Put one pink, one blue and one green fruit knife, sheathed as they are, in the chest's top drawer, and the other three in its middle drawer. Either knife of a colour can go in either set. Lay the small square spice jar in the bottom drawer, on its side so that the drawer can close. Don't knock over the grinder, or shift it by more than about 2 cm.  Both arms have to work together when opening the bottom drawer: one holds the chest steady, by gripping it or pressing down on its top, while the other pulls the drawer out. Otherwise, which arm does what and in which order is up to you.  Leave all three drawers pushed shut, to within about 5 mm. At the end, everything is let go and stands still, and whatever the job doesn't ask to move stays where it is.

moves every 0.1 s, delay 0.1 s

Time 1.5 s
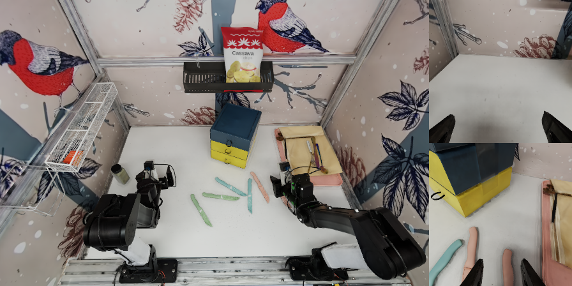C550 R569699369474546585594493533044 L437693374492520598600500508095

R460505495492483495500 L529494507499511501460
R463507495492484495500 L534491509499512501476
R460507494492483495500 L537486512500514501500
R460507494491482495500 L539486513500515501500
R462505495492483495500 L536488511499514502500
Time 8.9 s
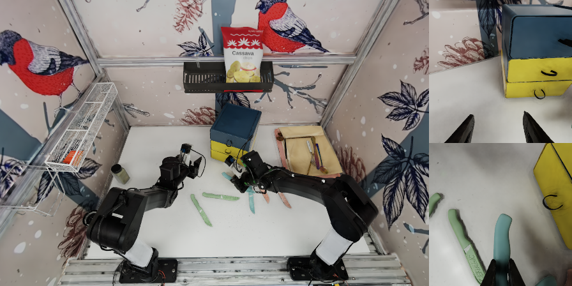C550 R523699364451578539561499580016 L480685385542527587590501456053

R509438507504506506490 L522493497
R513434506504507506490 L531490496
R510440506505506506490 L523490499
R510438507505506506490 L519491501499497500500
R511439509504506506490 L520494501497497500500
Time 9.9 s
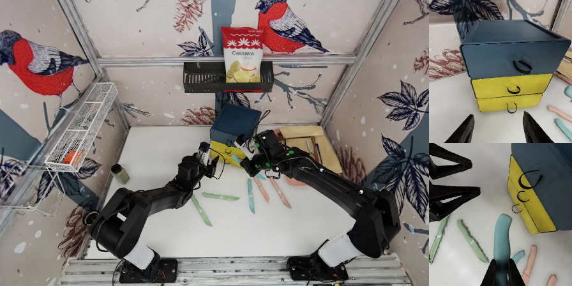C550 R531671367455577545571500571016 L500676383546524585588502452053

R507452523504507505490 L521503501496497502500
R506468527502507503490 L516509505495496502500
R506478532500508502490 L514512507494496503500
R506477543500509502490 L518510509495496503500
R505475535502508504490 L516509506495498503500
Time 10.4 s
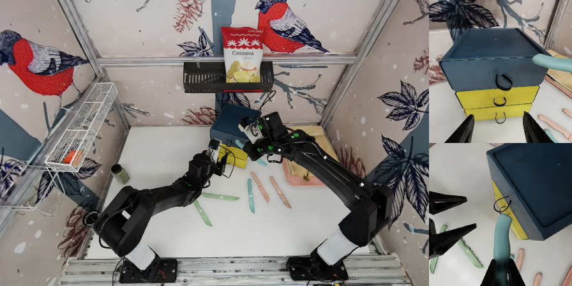C550 R534660378459577549577501564016 L509672383546523586588502453053

R503476520503505504490 L511511513495498503500
R501478507504502504490 L507515520495497503500
R499478505504501504490 L508516525495497503500
R498478506505500505490 L507517525495497502500
R497478507506500505490 L504515521496497502500
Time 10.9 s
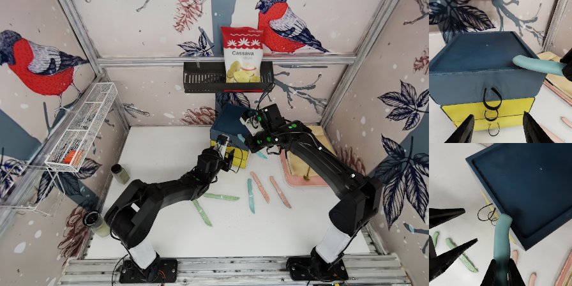C550 R536660383463579549580501559016 L515671388546524586588502452053

R496478507506500505490 L503513518496498502500
R497479506506500505490 L503513515496499502500
R497483505505500504490 L502513514496499502500
R498489503503500503490 L503515513496499502500
R499492501502500503490 L503516512495499503500
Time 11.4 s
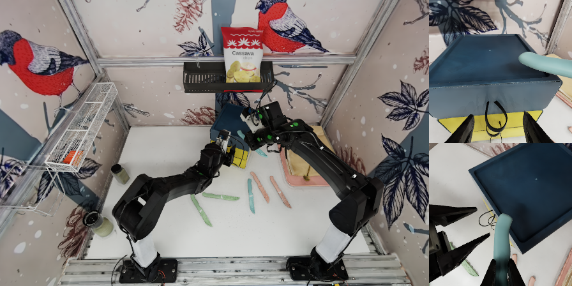C550 R535656385461576552581501559016 L517671393545523586589502454053

R499493501 L503516511495499503500
R500495500 L503515511496499503500
R500496499 L501515509496499502500
R500497498 L500516507496500502500
R500497498 L499516505496500502500
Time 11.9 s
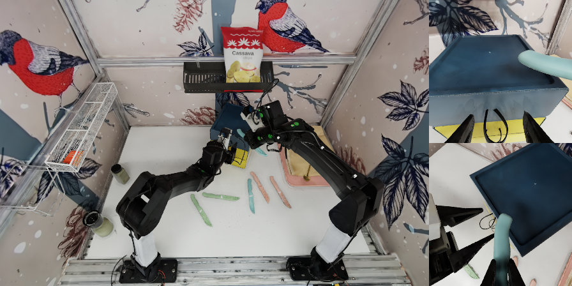C550 R535655386460575552581502559016 L518671396544523587589502454053

R501497498 L500515505496500502500
R501498498 L500515504496499502500
L501515504496499502493
L500514504496499502493
R500503500 L500509502497500502500
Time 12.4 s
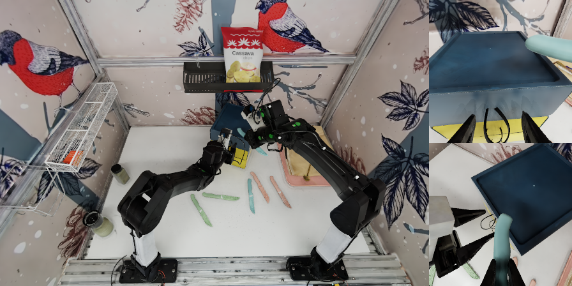C550 R535654385459574553581502559016 L518673397544526586589502454048

R500503500 L499503501
R500504500
R500503500
R500503500 L500498500501500499466
R500503500 L500498500501500499466
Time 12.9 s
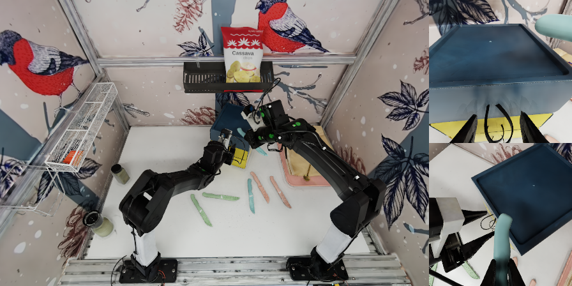C550 R535654385459574553581502559016 L517675397543528586589502454038

R500503500 L501498500501500499482
R500503500 L501498500501500499485
R500503500 L501498500501500499485
R500503500 L501498500501500499485
R500503500 L501498500
R500503500
R500503500
R500503500
R500502500
L500498500
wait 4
L498499495
L496498490
L490499476
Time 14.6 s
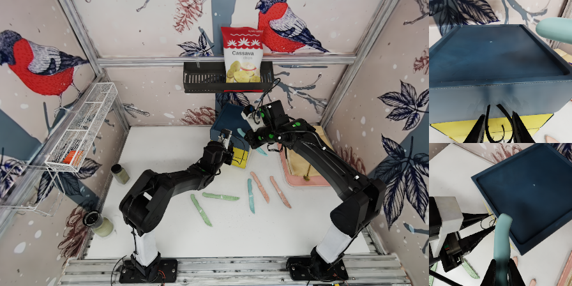C550 R535654385459574553581502559016 L517675397543527586589502454028

L484499464
L483499461
L482500460
L482499460
L483499461
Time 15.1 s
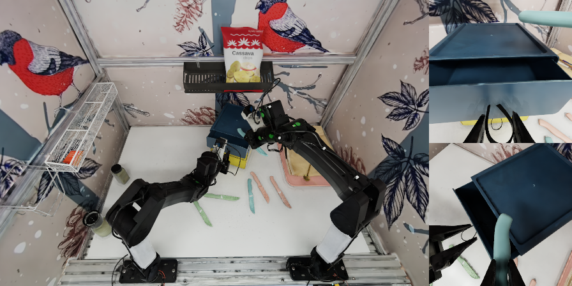C550 R535654385459574553581502559016 L512675385544525586589501454028

R485501498500501500490 L483499463
R470500496500503500490 L484500464
R458499495500505500490 L483500462
R466496497501505501490 L487499472
R472499502501507501490 L489499477
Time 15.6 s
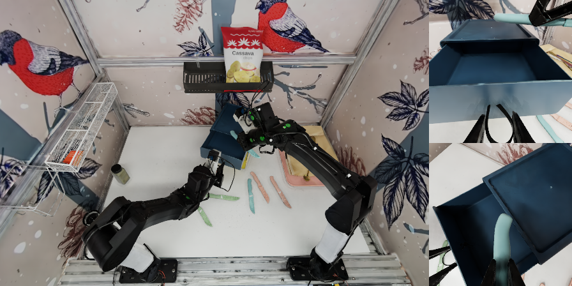C550 R525656383459575552580503560016 L507675370544525586589501454028

R477502508501509500490 L491499481
R476505512502510500490 L491499480
R474506509501508500490 L492499481
R481503506501507500490 L494499486
R486497508503507501490 L495499488
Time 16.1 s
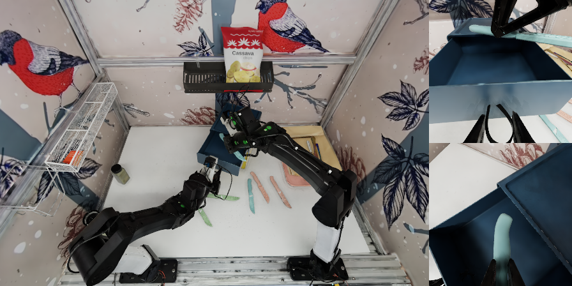C550 R515660383462576552583503555016 L504675364544526586589501454028

R490496507503506501490 L495499490
R490497506503505501490 L495499491
R488498507502504501490 L495499491
R488498507502504501490 L496499492
R491496506503504501490 L496499493
